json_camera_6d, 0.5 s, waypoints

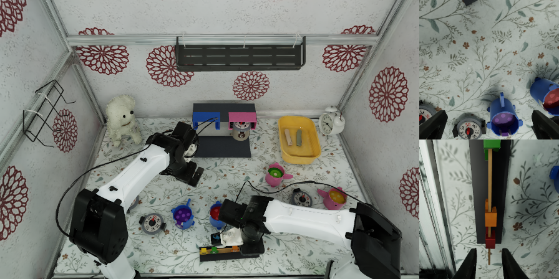R 121 336 796, 2 65 76, -7 -76 64, 32. L -90 124 860, 10 44 89, 91 32 -26, 94. Camera 897, 0 -64 -77
{"right": {"position": [0.121, 0.336, 0.796], "rotation": [-0.998, 0.063, -0.032, -0.068, -0.761, 0.645], "gripper": 0.032}, "left": {"position": [-0.090, 0.124, 0.860], "rotation": [0.403, -0.837, 0.370, 0.910, 0.323, -0.261], "gripper": 0.094}}

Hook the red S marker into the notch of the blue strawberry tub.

{"right": {"position": [0.115, 0.345, 0.809], "rotation": [-0.997, 0.062, -0.048, -0.078, -0.766, 0.639], "gripper": 0.032}, "left": {"position": [-0.090, 0.124, 0.860], "rotation": [0.405, -0.836, 0.371, 0.909, 0.325, -0.262], "gripper": 0.095}}
